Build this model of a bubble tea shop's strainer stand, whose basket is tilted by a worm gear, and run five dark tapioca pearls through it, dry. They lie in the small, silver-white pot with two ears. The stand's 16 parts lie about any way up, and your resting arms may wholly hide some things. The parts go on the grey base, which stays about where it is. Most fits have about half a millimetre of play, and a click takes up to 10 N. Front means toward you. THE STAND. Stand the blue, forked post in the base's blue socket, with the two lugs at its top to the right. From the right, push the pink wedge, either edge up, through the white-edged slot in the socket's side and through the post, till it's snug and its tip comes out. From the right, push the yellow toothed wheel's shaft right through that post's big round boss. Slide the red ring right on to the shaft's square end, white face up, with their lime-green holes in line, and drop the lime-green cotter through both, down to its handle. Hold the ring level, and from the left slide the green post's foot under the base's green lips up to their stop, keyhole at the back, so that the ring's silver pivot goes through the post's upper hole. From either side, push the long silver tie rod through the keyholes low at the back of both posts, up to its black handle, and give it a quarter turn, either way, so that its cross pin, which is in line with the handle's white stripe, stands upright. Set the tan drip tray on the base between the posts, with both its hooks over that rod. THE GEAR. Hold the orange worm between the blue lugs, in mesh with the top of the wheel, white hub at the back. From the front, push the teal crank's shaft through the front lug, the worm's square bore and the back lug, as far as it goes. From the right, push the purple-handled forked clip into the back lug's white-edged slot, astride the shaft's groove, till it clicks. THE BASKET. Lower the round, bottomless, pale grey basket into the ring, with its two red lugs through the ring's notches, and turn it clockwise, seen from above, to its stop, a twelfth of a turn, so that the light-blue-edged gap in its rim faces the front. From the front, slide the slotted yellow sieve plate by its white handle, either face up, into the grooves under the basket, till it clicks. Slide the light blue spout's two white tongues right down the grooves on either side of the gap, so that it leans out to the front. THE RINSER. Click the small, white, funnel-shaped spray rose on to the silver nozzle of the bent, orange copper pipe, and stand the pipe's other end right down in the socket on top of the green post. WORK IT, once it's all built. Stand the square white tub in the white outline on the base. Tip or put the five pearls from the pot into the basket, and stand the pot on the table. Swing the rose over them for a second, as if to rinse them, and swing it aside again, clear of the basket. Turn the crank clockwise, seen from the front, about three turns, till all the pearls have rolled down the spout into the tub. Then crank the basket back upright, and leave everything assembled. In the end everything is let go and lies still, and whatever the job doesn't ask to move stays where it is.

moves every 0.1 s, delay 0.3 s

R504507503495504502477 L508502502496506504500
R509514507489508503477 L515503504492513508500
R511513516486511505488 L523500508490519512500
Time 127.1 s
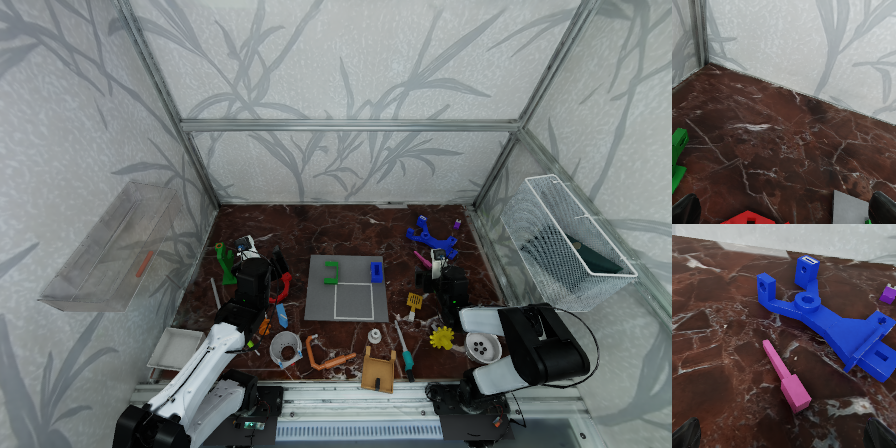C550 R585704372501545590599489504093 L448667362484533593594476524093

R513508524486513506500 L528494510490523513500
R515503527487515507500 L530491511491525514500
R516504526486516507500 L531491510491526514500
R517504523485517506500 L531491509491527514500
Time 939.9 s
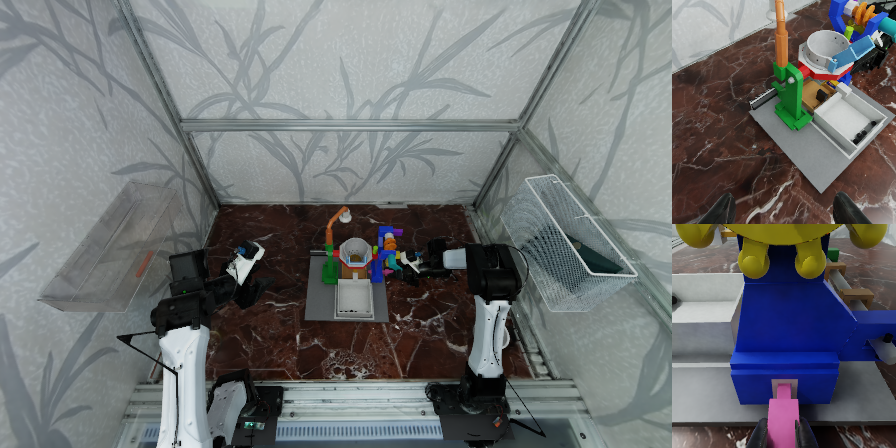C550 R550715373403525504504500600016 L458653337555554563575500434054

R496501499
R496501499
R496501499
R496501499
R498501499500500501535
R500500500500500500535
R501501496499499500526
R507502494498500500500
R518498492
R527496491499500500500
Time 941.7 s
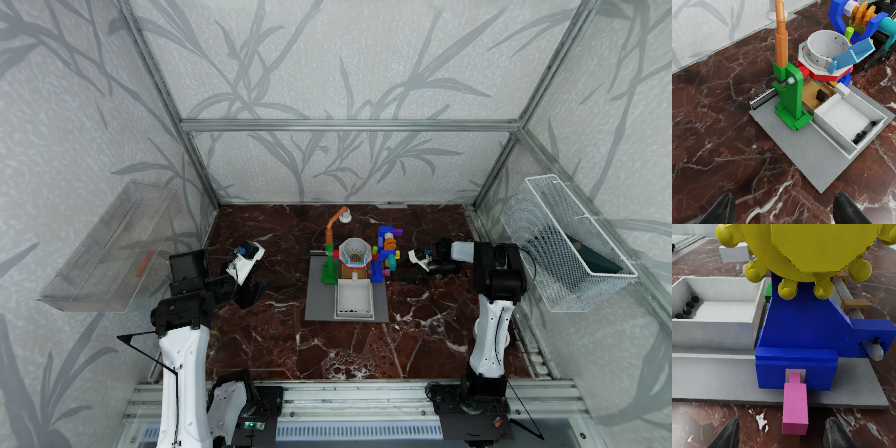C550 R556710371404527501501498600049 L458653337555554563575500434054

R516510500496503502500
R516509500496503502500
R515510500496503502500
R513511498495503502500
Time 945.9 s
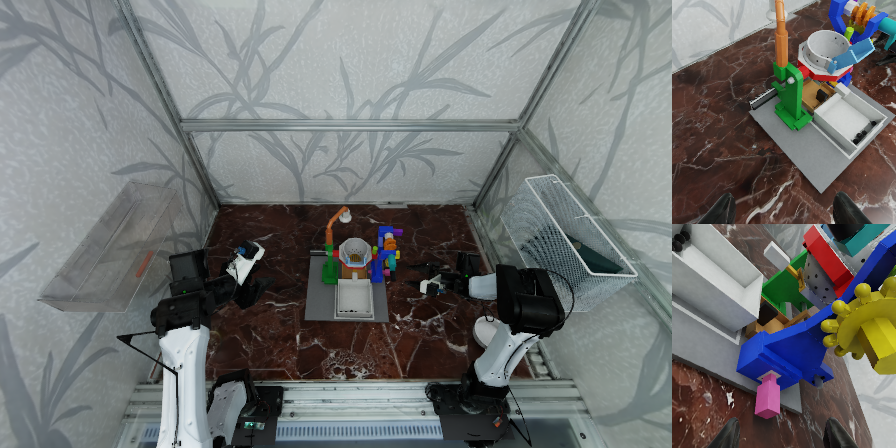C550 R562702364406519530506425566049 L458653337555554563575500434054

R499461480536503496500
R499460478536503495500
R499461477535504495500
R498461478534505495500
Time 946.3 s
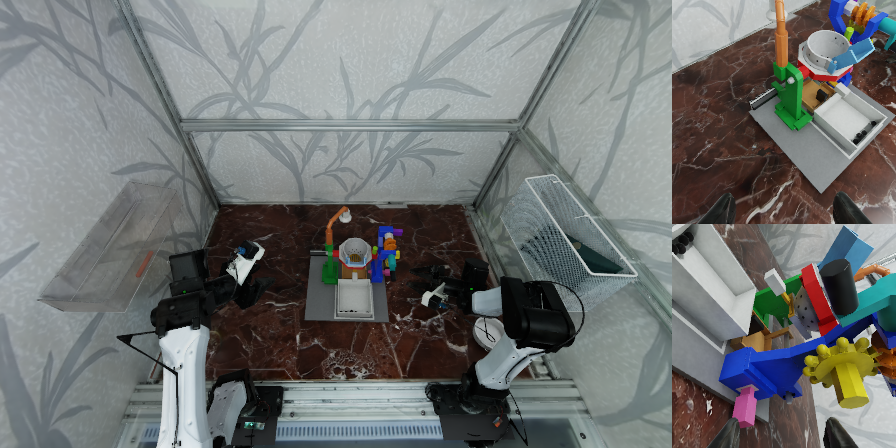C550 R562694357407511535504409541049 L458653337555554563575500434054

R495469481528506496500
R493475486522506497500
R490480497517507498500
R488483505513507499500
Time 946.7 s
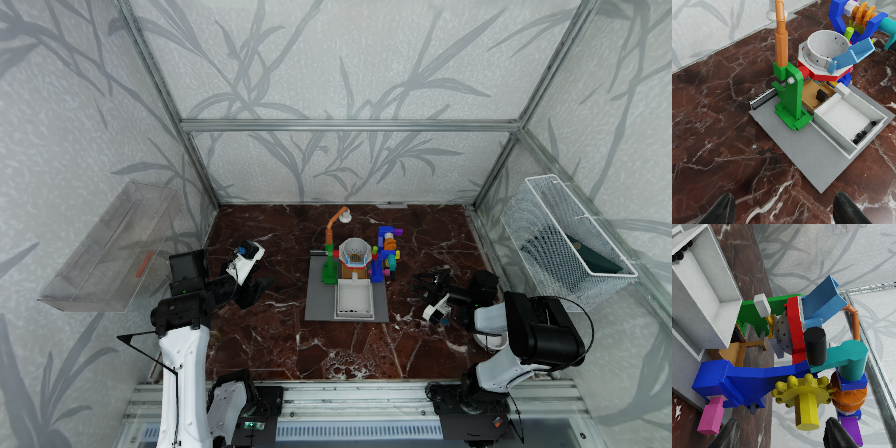C550 R561687348407505538502401517049 L458653337555554563575500434054

R491486508510507500500
R494488508508506500500
R494490507506505500500
R493491506505504500500
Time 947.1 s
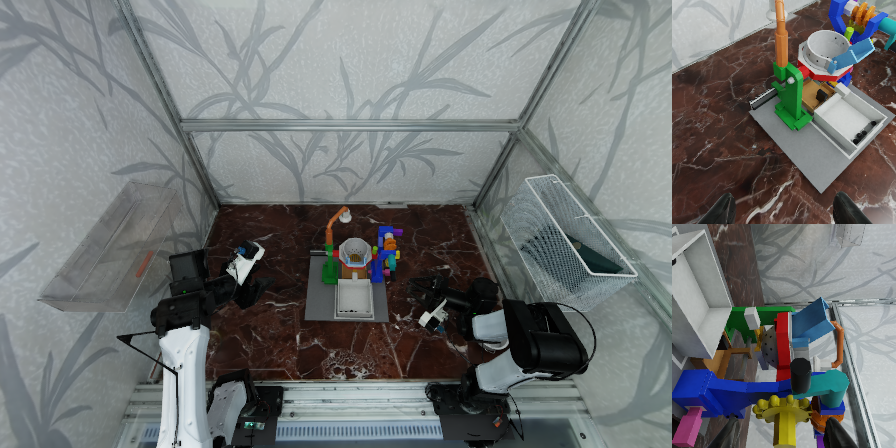C550 R557684345408502538500400506049 L458653337555554563575500434054

R492491506505504501500
R493491507505504501500
R493490507505504501500
R496488508506504501500
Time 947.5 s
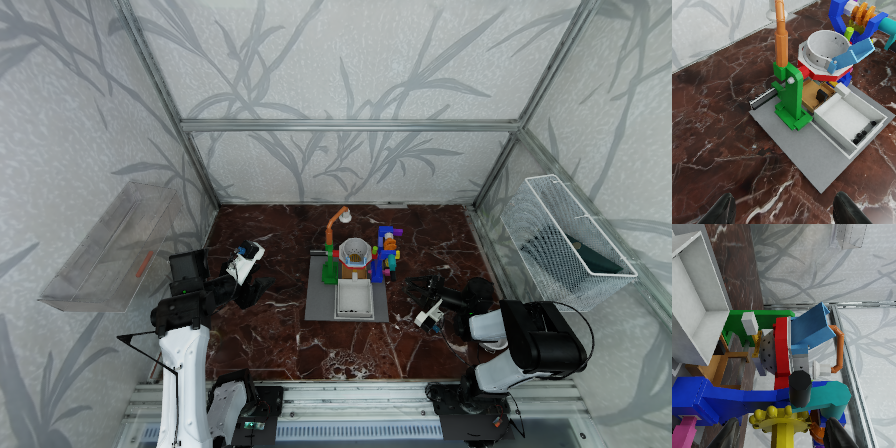C550 R554684345407502538499400505049 L458653337555554563575500434054

R498487508507505501500
R501488507506505501500
R501488506506505501500
R501488506506505501500
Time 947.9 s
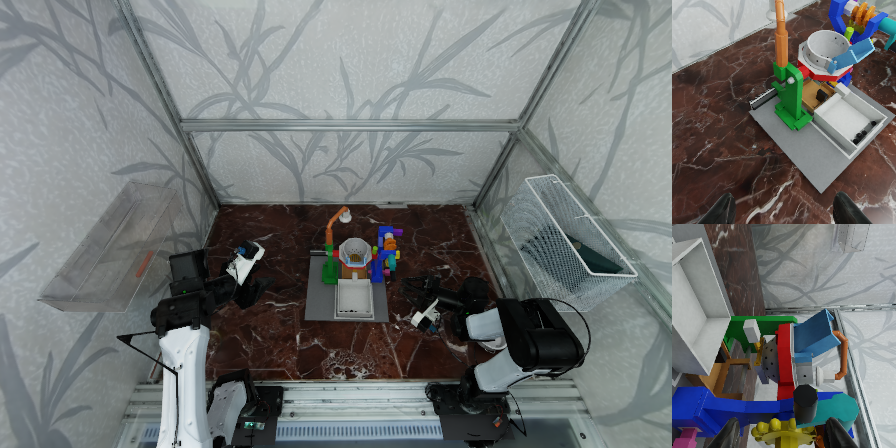C550 R552685346407503536499400506049 L458653337555554563575500434054

R501488506506505501500
R501488505506504500500
R501490503506503500500
R501492501504501500500
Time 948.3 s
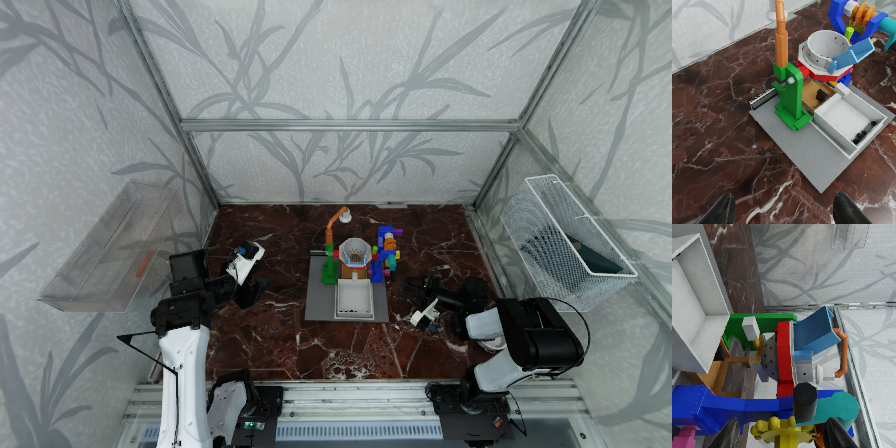C550 R551684346407503538500400506049 L458653337555554563575500434054

R500496500
hold
hold
hold
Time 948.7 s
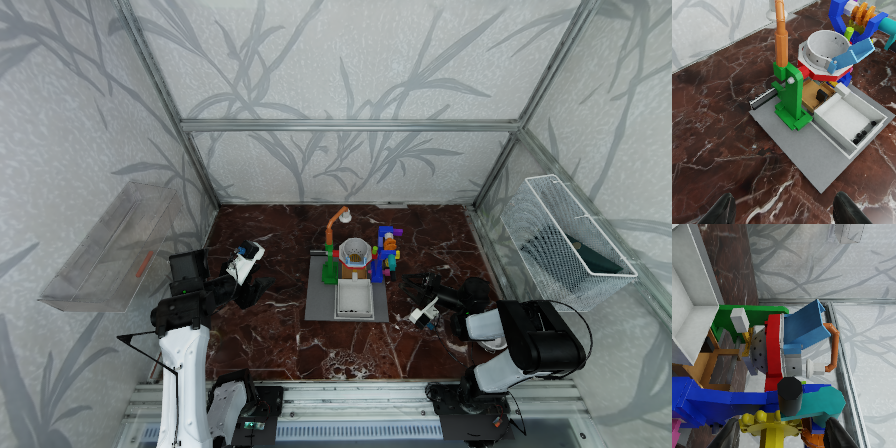C550 R552682347409501541500400501049 L458653337555554563575500434054

hold
hold
R497500503501501500496
R495500506502503500500
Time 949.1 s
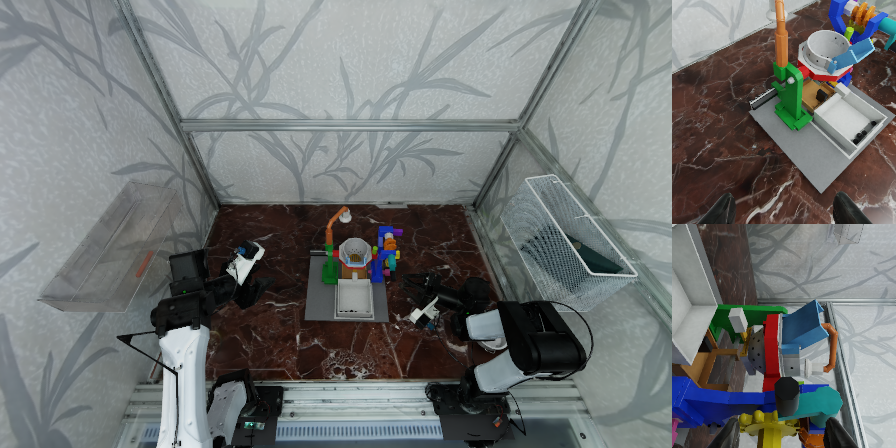C550 R552682347409500541500400501049 L458653337555554563575500434054

R491501507501503500500
R490504509499503500500
R494506508498502500500
R495507508498502500500
R495506507498502500500
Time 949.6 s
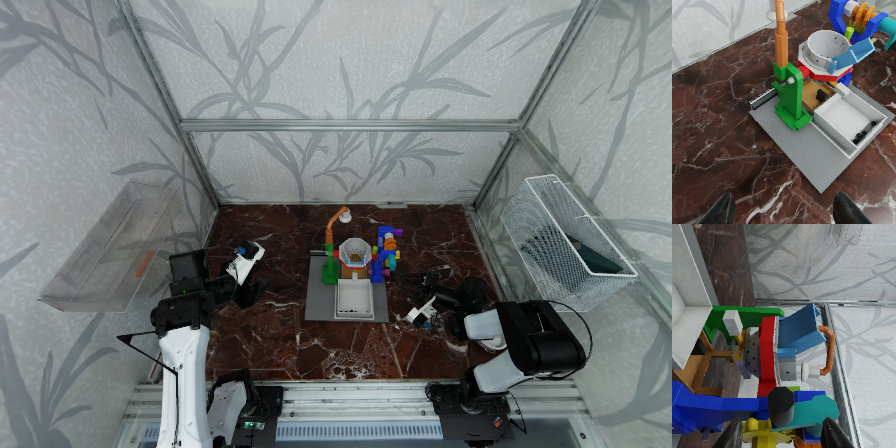C550 R549681348409500541500400499046 L458653337555554563575500434054

R493505506
R493504505
R493504504499500500500
R493504503
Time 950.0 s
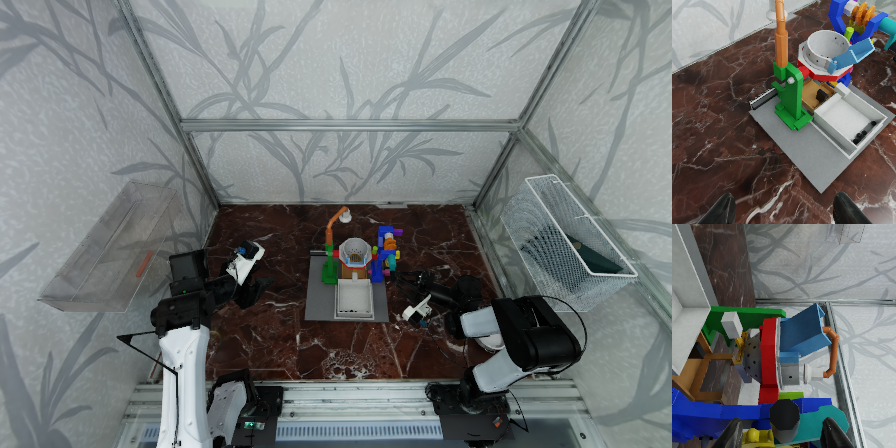C550 R547681349409500541500400500046 L458653337555554563575500434054

R495504503
R498505503
R500506503
R500505503
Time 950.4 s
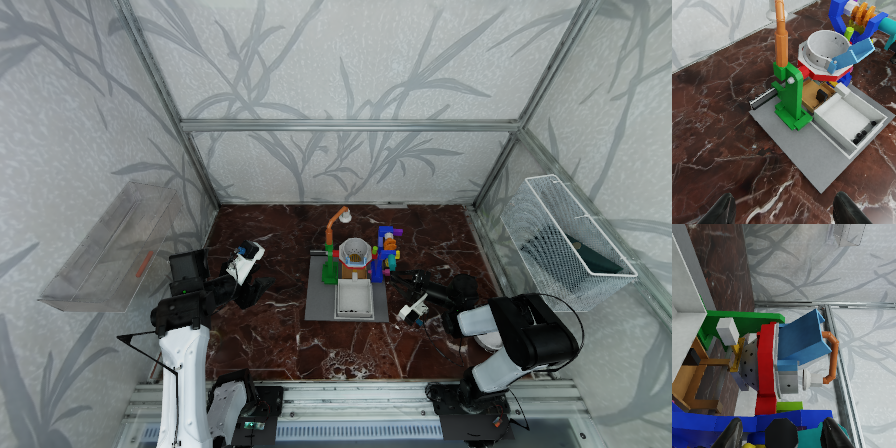C550 R544681350408500540500400499046 L458653337555554563575500434054

R500504502
R500504502
R500504501
R500503501
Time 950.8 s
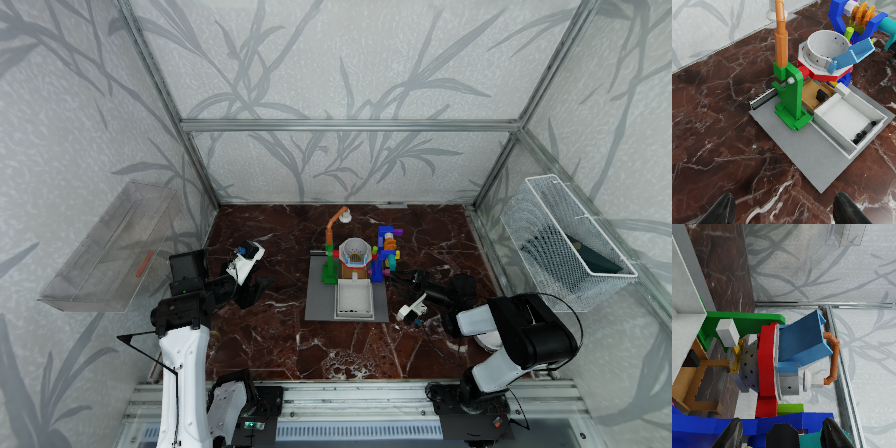C550 R544681350409500540500400499046 L458653337555554563575500434054

hold
hold
hold
R500500500500499500460
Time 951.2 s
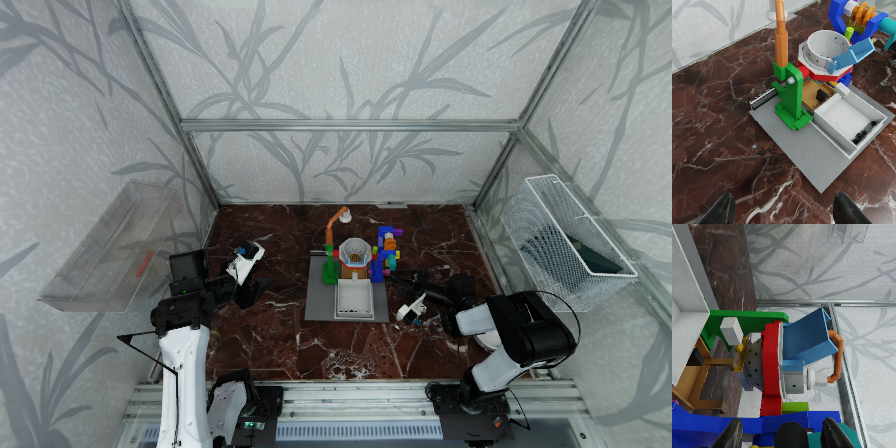C550 R544682350409500541500400500046 L458653337555554563575500434054

R500500500500499500460
R500500500500499500476
R501503499498500499486
R501503499499500499486
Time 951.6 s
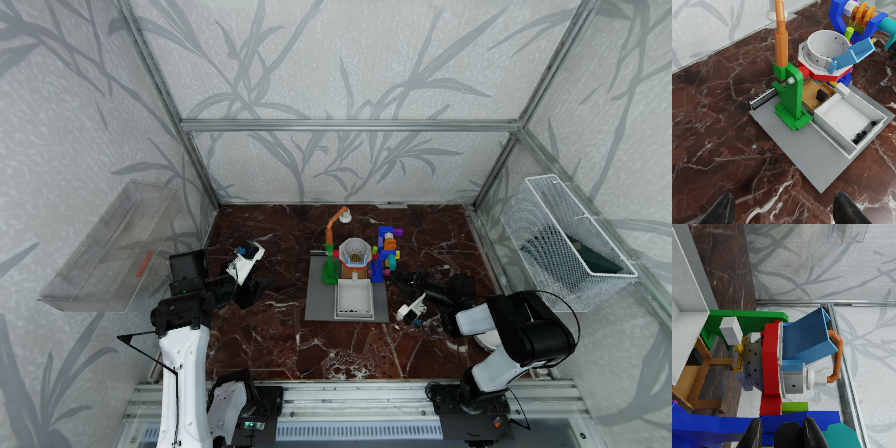C550 R544682351409500541500400500020 L458653337555554563575500434054

R501503499499500499486
R501503499
R500503499
R500503499
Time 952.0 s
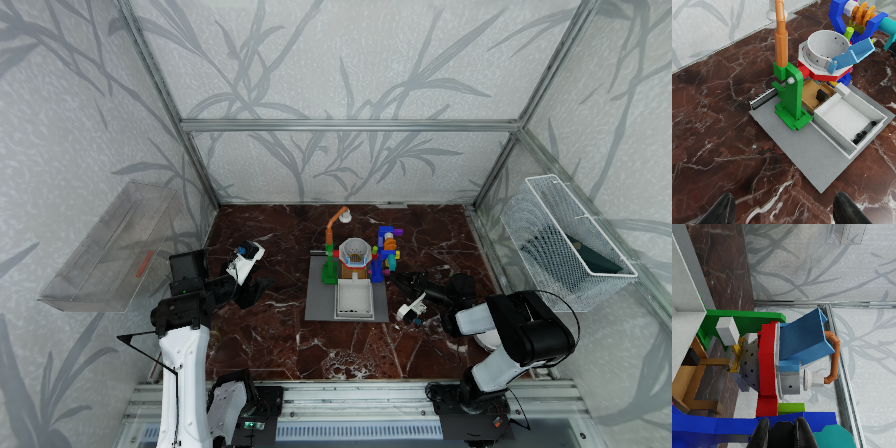C550 R544681351409499541500400499015 L458653337555554563575500434054

R500503499
R500503499
R500502499
R500502499
R500502499
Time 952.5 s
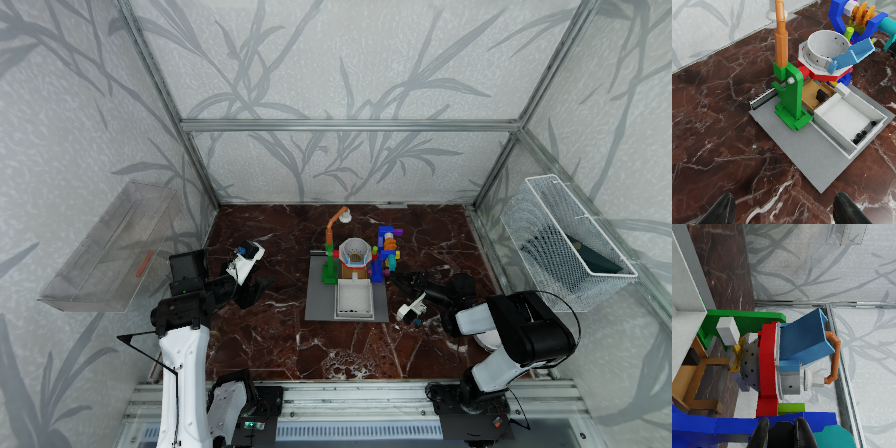C550 R544681351409500541500400499015 L458653337555554563575500434054

R500502499
R500502499
hold
hold
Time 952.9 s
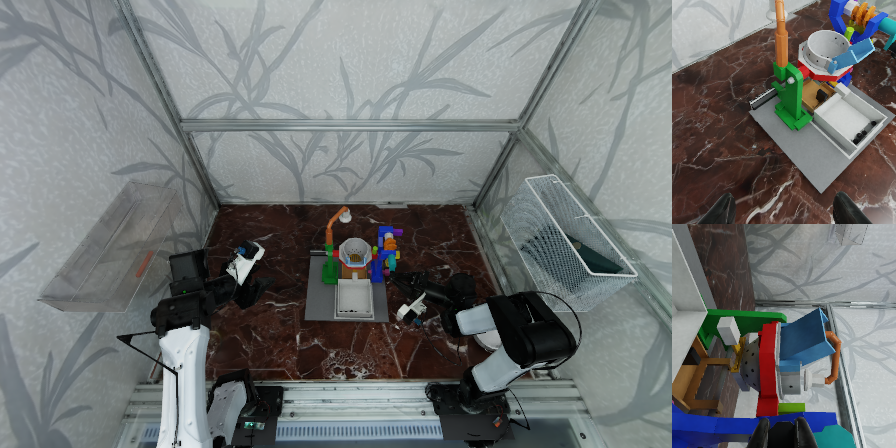C550 R544681351409500541500400499015 L458653337555554563575500434054

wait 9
R504502497497498500490
R508502495496497500490
R511498495496497500490
R511497496497497500490
R510495497497498500490
R509493498497498500490
R508489499499499501490
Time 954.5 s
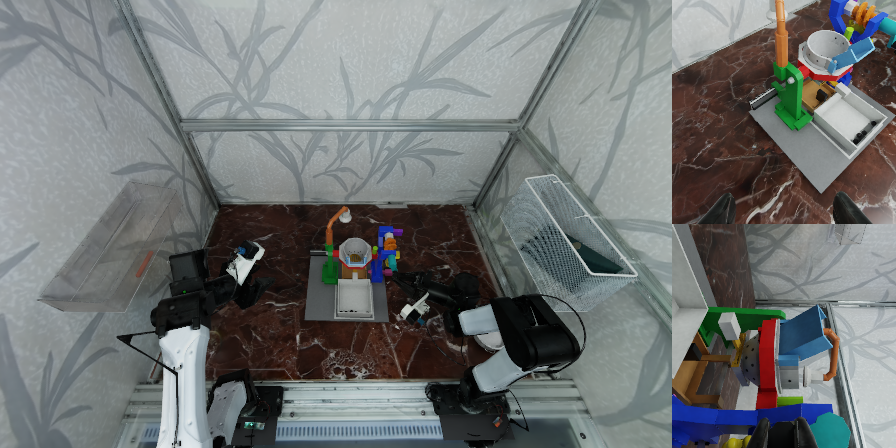C550 R546681350409500540499400499015 L458653337555554563575500434054

R508485501500500501490
R505488501
R503490501
R502494501
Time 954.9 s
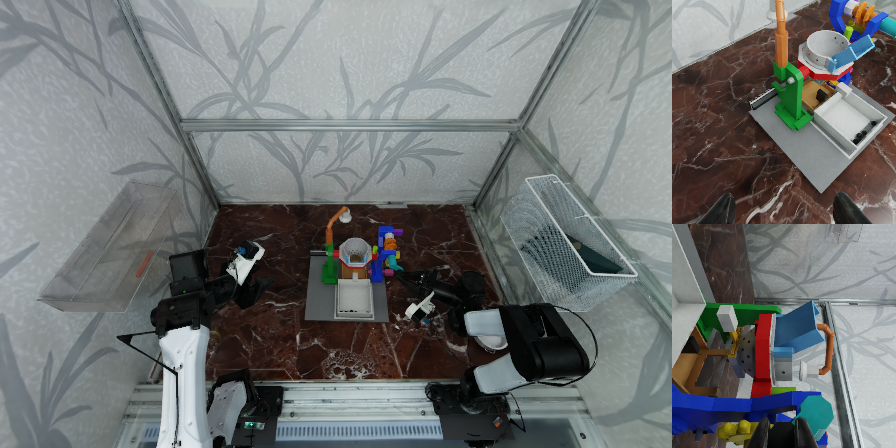C550 R549679350409501541499400500015 L458653337555554563575500434054

R502494501
R501494501
R501493501
R501493501
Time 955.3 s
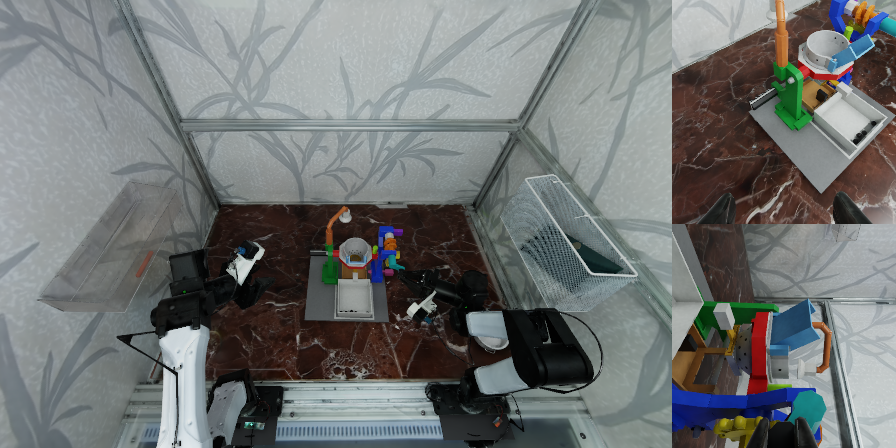C550 R550678350409501541499400500015 L458653337555554563575500434054

R501493501
R501497501500500500535
R500500500500500500535
R499499497501498500526
R498494496504497500500
R507491492505496500500
R516490489506497500500
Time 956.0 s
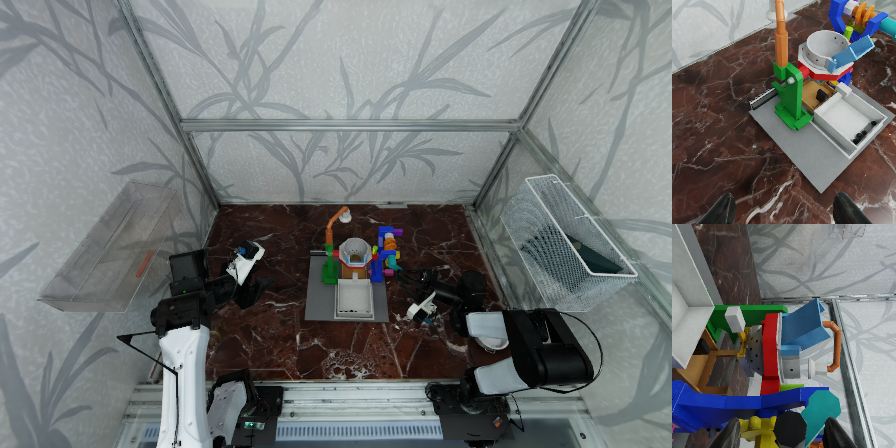C550 R550680349409504541499400506048 L458653337555554563575500434054

R522488488507497500500
R520486488509497500500
R515486489509496500500
R508487492508496500500
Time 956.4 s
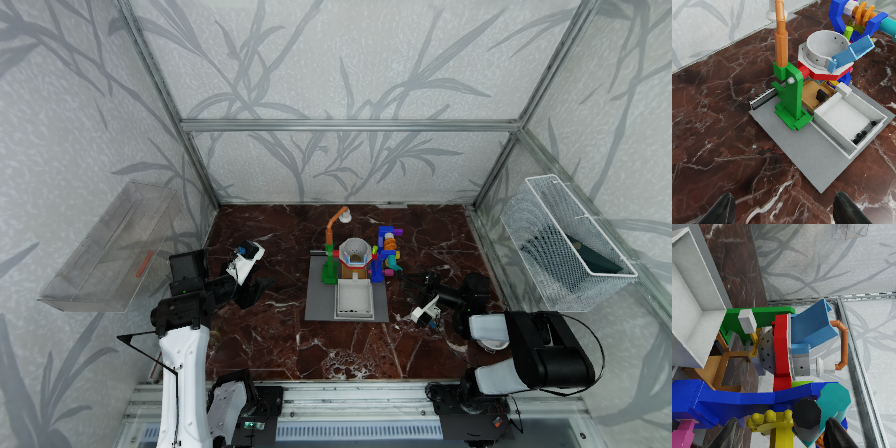C550 R553682347409505541499401510049 L458653337555554563575500434054

R506485495509497499500
R507484498510498499500
R509484499510500499500
R509486500509500499500
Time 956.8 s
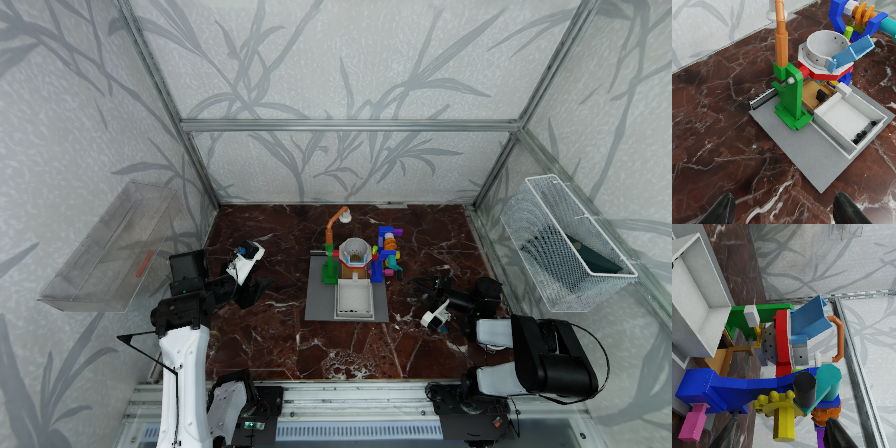C550 R558682344408504540500401511049 L458653337555554563575500434054

R509486500509500498500
R509485500509500498500
R507486500509500498500
R504487501509500498500
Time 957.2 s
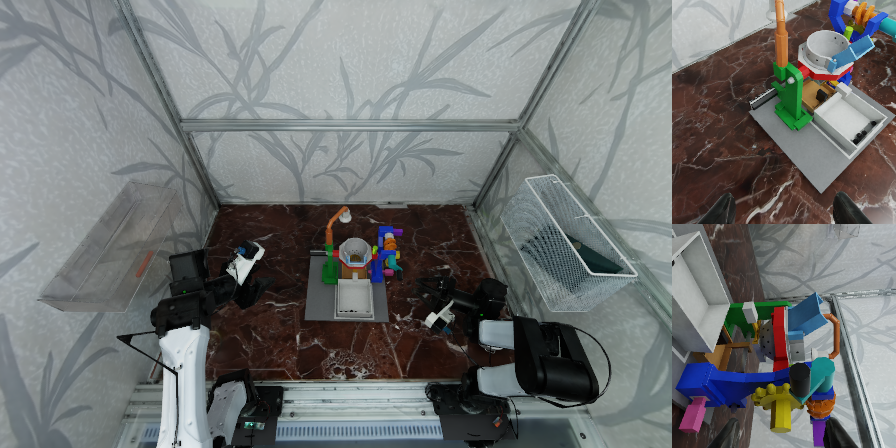C550 R561682344409503541501400510049 L458653337555554563575500434054

R502489501508499498500
R501489501508499498500
R501489502508499498500
R501488502508499499500
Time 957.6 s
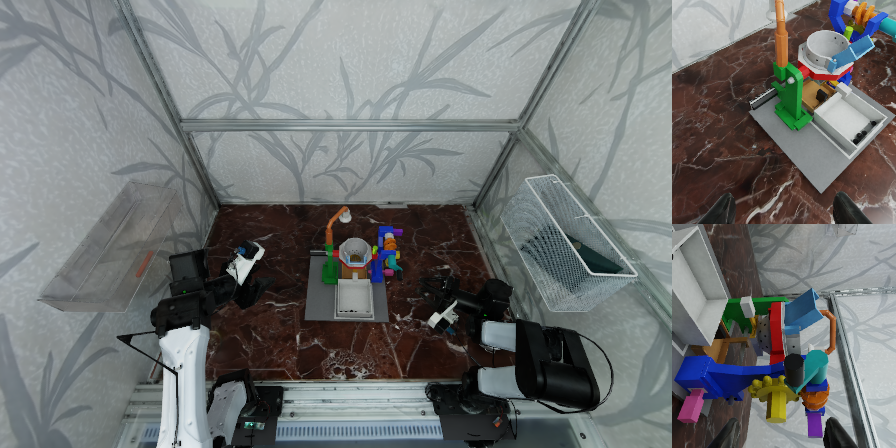C550 R563681343409503542501400508049 L458653337555554563575500434054

R501489502508500499500
R501490503506500499500
R501495503
R501497502
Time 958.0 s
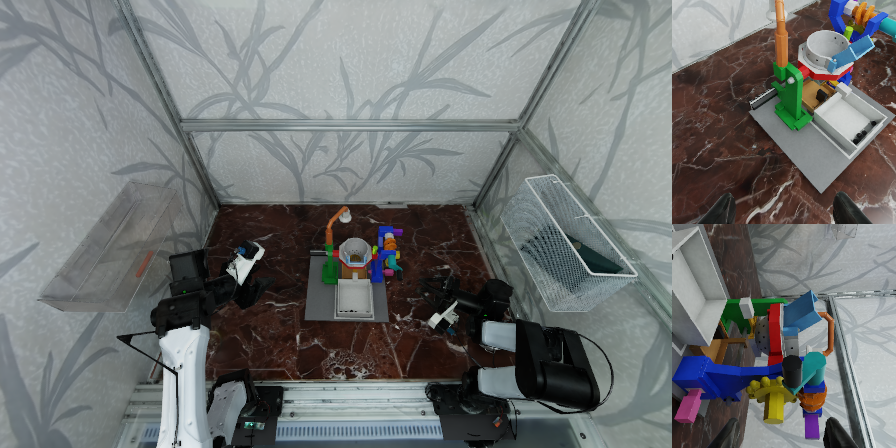C550 R563680343409502541500400507049 L458653337555554563575500434054

R500498502
hold
hold
hold
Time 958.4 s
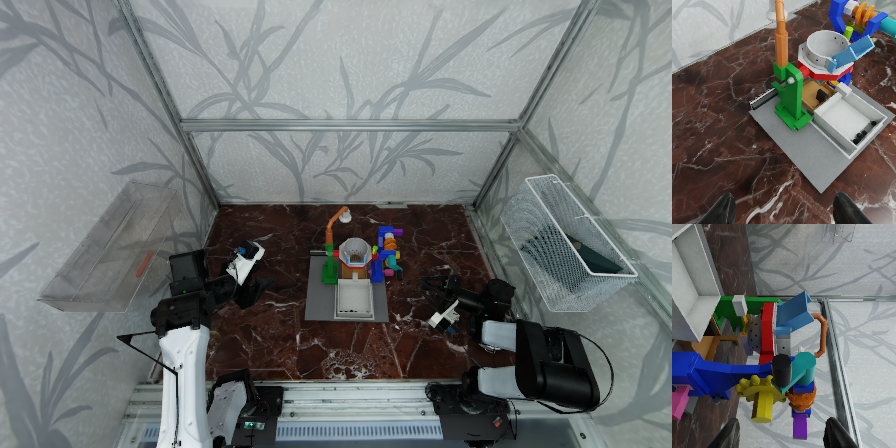C550 R563678343409501541499400501049 L458653337555554563575500434054

hold
hold
hold
hold
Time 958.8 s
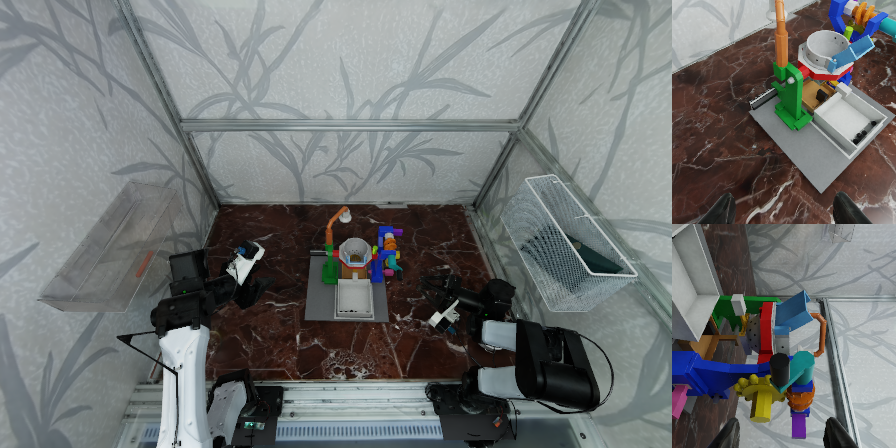C550 R563678344409501541500400501049 L458653337555554563575500434054

hold
hold
hold
hold
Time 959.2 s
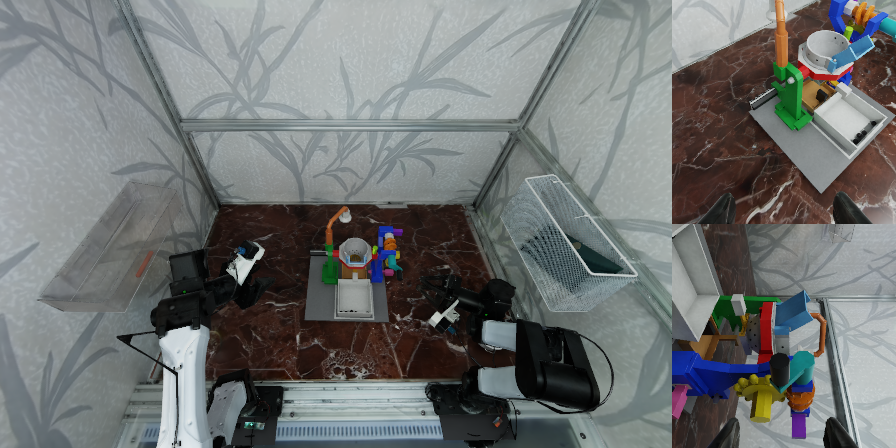C550 R563678344409501541500400501049 L458653337555554563575500434054

hold
hold
hold
hold
